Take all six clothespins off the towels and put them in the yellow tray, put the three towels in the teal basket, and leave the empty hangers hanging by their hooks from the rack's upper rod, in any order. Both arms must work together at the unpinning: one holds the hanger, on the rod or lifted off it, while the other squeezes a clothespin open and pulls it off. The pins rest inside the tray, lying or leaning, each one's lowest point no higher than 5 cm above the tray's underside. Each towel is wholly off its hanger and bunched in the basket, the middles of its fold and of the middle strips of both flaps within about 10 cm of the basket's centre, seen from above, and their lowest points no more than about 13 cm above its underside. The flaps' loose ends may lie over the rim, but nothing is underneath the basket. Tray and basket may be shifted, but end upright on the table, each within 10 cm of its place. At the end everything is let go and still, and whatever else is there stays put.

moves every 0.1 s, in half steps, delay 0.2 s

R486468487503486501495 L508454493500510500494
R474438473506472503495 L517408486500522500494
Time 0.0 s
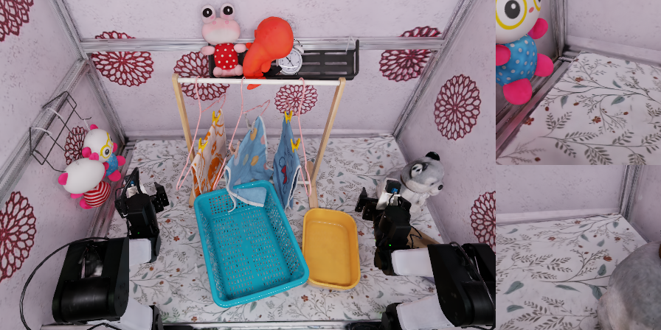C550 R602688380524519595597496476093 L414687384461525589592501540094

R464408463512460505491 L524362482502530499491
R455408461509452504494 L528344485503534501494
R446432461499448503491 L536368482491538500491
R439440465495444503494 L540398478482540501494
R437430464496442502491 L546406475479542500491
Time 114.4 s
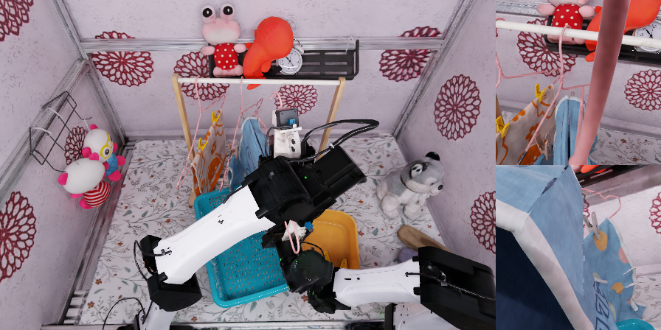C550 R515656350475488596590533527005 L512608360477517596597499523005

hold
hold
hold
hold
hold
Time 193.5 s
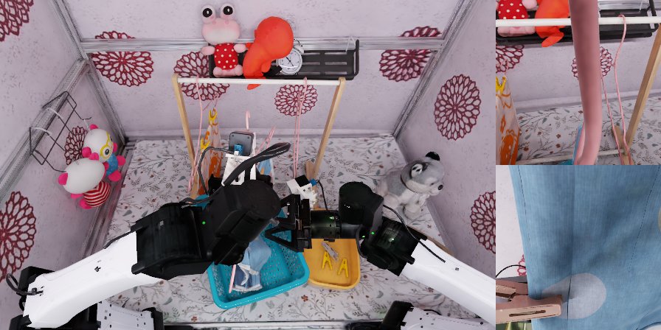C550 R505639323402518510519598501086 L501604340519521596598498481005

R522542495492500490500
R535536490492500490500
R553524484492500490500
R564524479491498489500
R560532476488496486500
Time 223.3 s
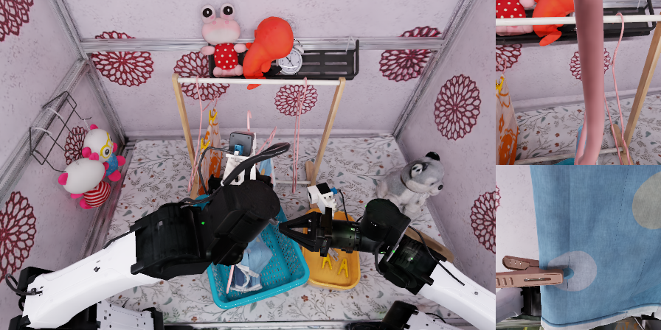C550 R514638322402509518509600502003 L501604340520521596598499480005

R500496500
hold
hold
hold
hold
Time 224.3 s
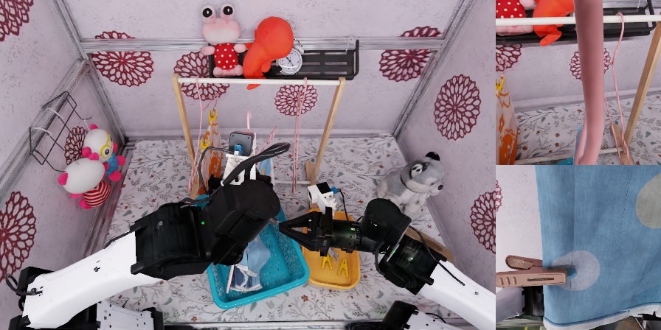C550 R514638322402508518508600502003 L501604340520521596598499480005

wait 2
R499496498496502489509 L492512502499500489496
R496494497495504478509 L484524504496500480496
R496494497492506468513 L478534505493502467496
R496514497488506458509 L477530504493502458496
R496534497484508450513 L480526502493504454496
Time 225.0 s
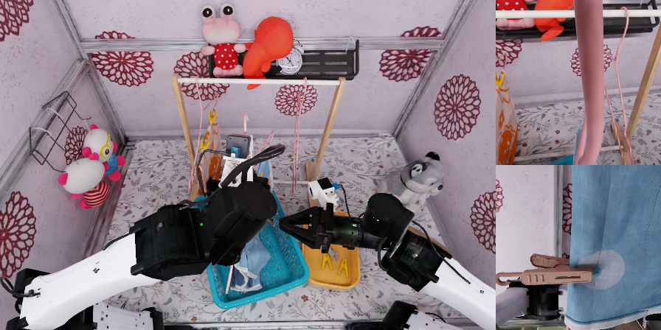C550 R514633322402510519511599503014 L500607341520523595598496481005

R499546498482508446509 L485524502492504452496
R503548496482510446513 L489526501492504452496
R509546495482510446509 L490528503492504452496
R511544494482510446513 L490528503493506451496
R511542494483510445509 L490526503493506451496
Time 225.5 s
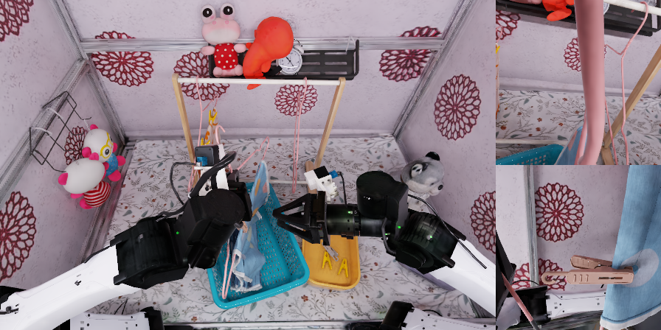C550 R511629322407531520531595499034 L493615342524523594595474482005

R512544493483510445513 L490524503493506451496
R515544490482510443509 L492522502493506451496
R520546491486508455500 L501512502498506463496
R522546490487508457509 L503510501499506464496
R524544489488508458508 L503506501498506467496
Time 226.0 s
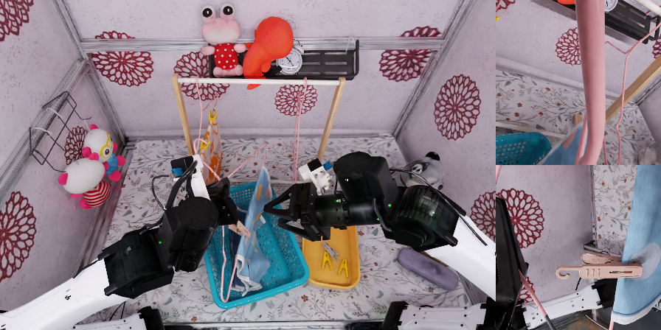C550 R510627322418553521552585492053 L488623343529523593586452485005

R518534490489506460500 L498510501498506467496
R516534491492504468500 L502502499499506473496
R520538491490506469509 L504502498500506475496
R519538489491504471509 L504502500501506477496
R515530490491504471505 L501508502499504478496
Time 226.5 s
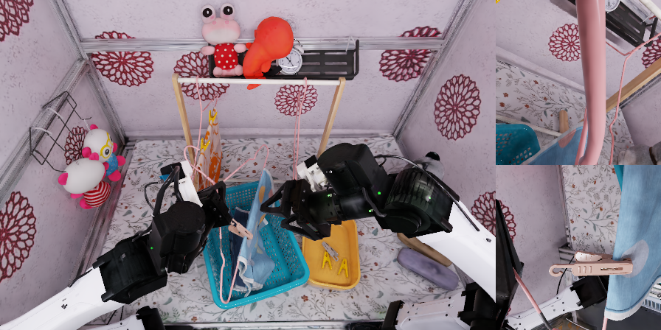C550 R510627322427565521564576488063 L486626343533521592578440486005

R514528492491504471500 L500506500498504476496
R516528491490506469500 L502502499500504475496
R518532490492506473500 L504500500502504478496
R519534489492504477500 L506496499503504485496
R519536489492504482500 L509490500502504487496
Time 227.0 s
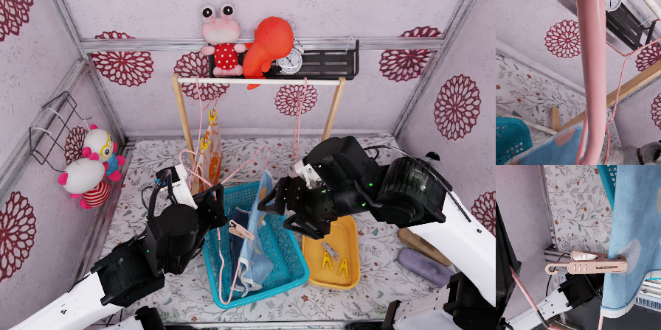C550 R510627322433572520571570486069 L485629344535520592573432487005

R517532493494504485500 L508490498503504489496
R515528494495504487500 L506490499504504491496
R511526494496504489500 L506490499504502491496
R507520496495502491500 L504492500503502494496
R505514497497502495500 L504494500
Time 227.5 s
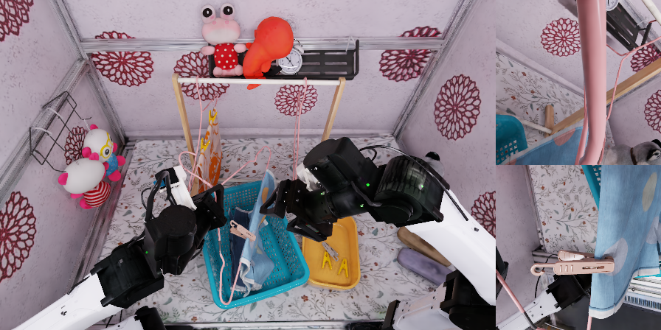C550 R512629321438576520574565485069 L485629344537519591570430486005

R502506499
hold
hold
hold
hold
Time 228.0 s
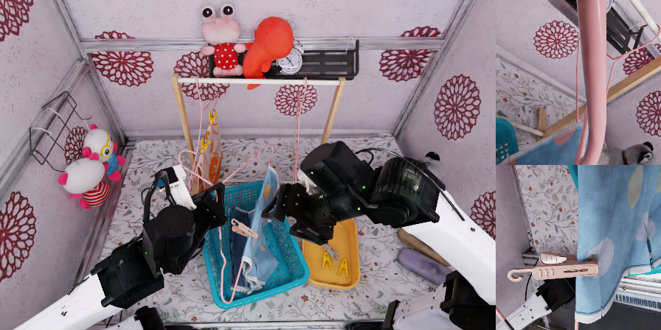C550 R513631320441578519576562483069 L485627344537517591568428485005

hold
hold
hold
hold
R493518504500500504478
R485538506502498508478
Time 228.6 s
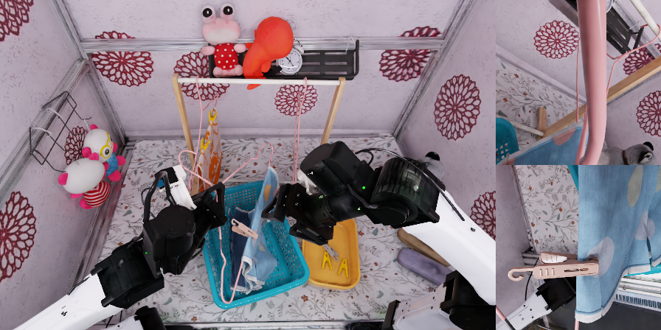C550 R513631320441578519576562483069 L486627344537517591568428485005

R480550509504498511466
R472538511508498518477
R466524512509498525471
R464518513509498525482
R469502510508498523491
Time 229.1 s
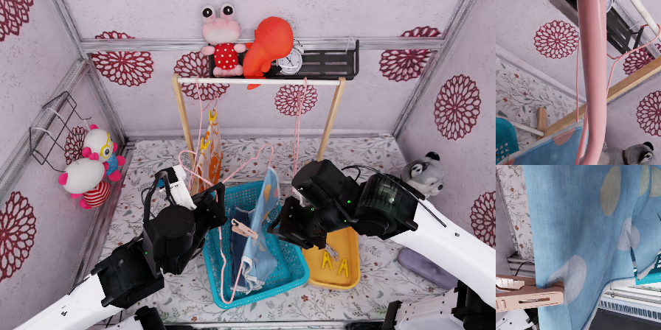C550 R512644321443580518578560482022 L486627344537517591568428485005

R466494509506496519500
R467492507507496517500
R475490505505496513500
R479496503503498510500
R479496503501498511500
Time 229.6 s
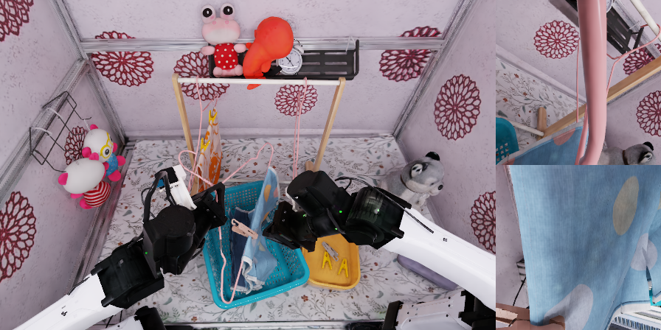C550 R508650323438575521574566484007 L486627344537517591568428485005

R480498502502498508500
R483502502501498506500
R483502502
R484506504
R484510504
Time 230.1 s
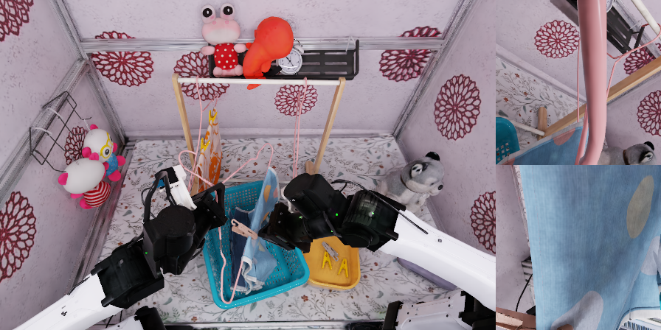C550 R505650324436573521572568485007 L485628344537517591568428485005

R484510504
R482512505
R485508506
R487506505 L500494500
R489504504 L503494501
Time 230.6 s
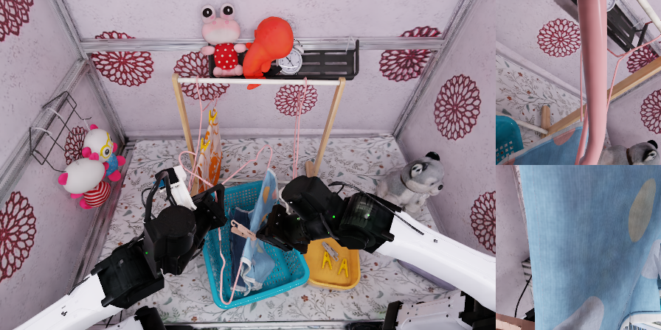C550 R504652324435573521572568486007 L485628344537518591569429486005

R489502504 L503494501
R489502504 L502494499
R489502504 L502494499
R490502503 L502494499
R492500502 L503494501
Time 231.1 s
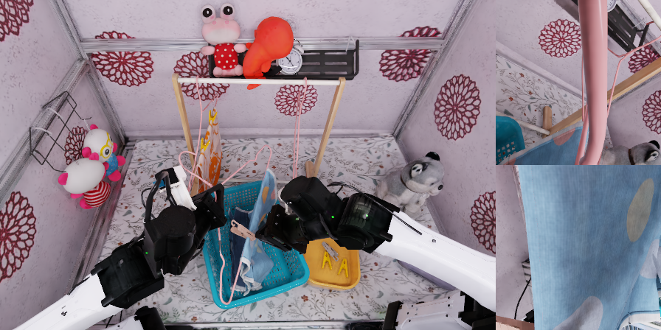C550 R504653324435573521572568485007 L485629344537518591570430486005

R494498501 L503492501
R494498501 L503492501
R494498501 L503492501
R496498500 L504492498
R496496500 L504494498
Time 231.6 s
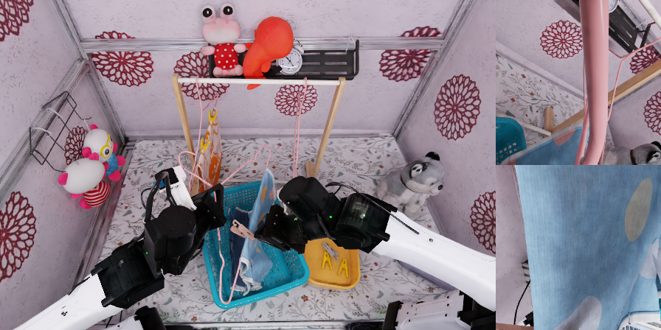C550 R503653324435573521572568485006 L485629344536518592570430486005

R498498501 L504494500
L504494500
L504494500
L504496500
L504496498
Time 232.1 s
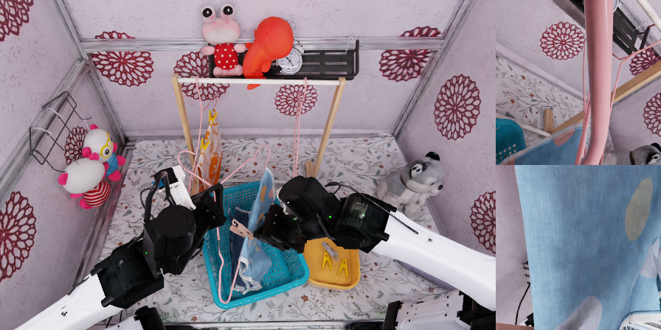C550 R503653324435572521571569486006 L484628344536518592570430486005

L504496498
L504498498
R513492495
R526482493
R541468487
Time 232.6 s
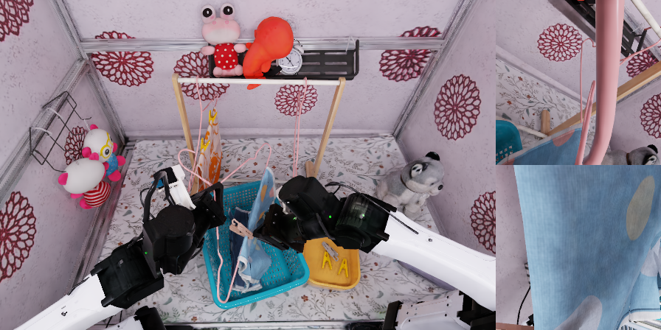C550 R503653325434572522571569486006 L485628344536517592569429486005

R556456481
R571440475498498496509
R581432473499498494509 L492508502499496507496
R575424475500500491527 L487516505498494513496
R570428473498500488523 L487518505499494514496
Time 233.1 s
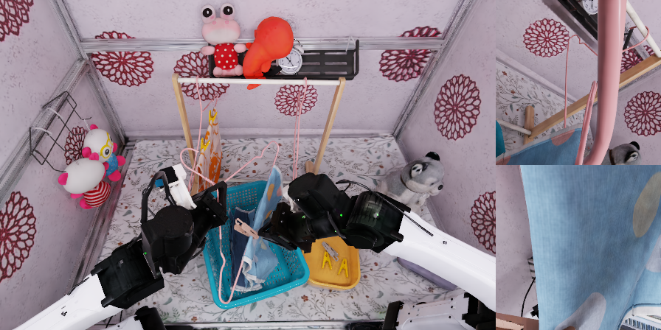C550 R506647323433571521570570486012 L487626343540514590563425483005

R546434477495500482540 L486518503499494514496
R530446484494500476533 L488516502498494513496
R524480489493500474519 L490516503497496511496
R533508486492500477500 L492510502498498508496
R544522480493500479500 L496506502
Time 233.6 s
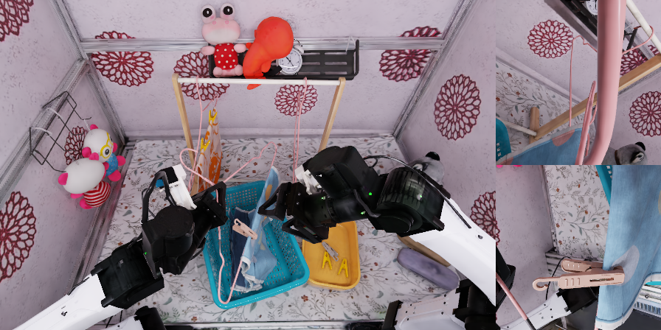C550 R509629322432570522569571486068 L486627344539515591566427484005

R540512482496500484500
R533506486499500489500
R530502488500500491500
R526500490501500493500
R523496492 L502496499
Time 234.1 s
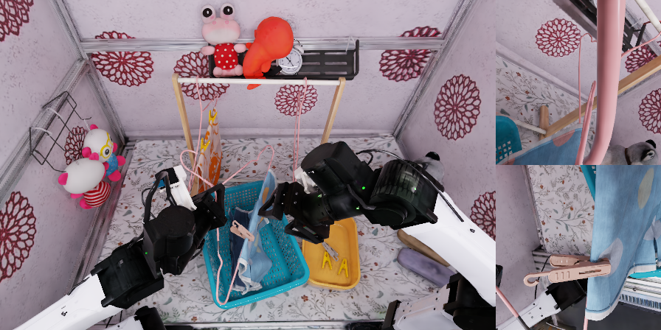C550 R511631321437575519574566484069 L485628344538518591569429485005

R518494495 L502496499
R511494499 L502496499
R503496501 L502496499
L502496499
R497502504 L502496499
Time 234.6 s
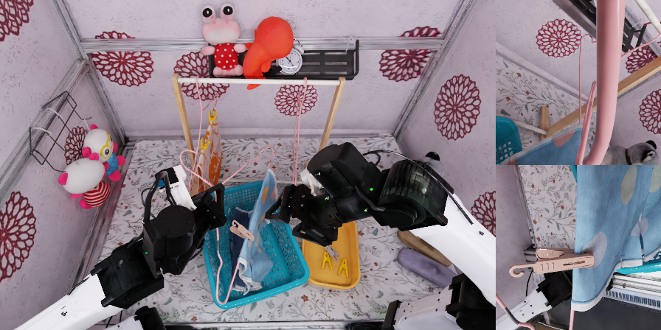C550 R514631320439577519575564484069 L485628344537518591569429485005

R496502502
R496502502
R496502502
R496502502
R496502502
R496502502
R496502502
R496502502
R496502502
R495502503513492499500
R490504503527484499500
R489504504537476500495
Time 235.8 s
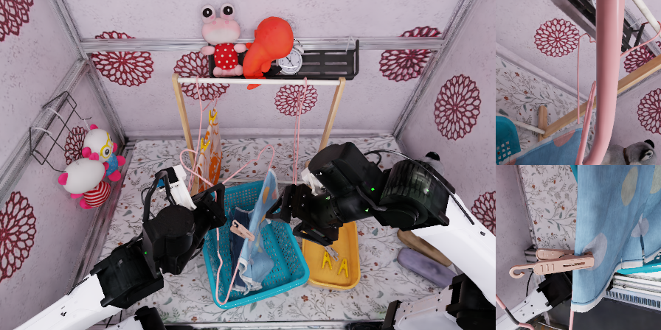C550 R514631320439577520575564485069 L485628344538517591568429485005

R489496501544472501495
R490486503549470505494
R488482502551468506500
R489486504550468504495
R485486506550468504500
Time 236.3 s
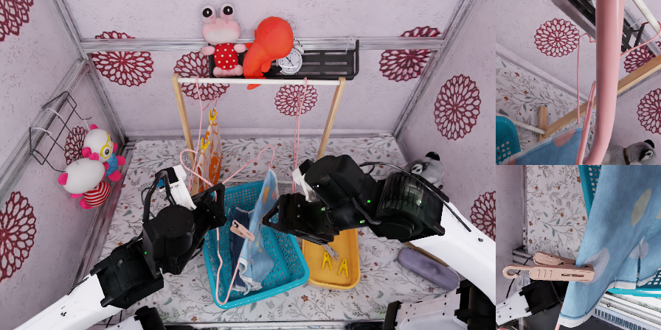C550 R513633320437574526577563508063 L485628344538517591568429485005

R485486506550468504495
R484484504551468506500
R483482502551466506495
R483480502551466506500
R483480502551466506500
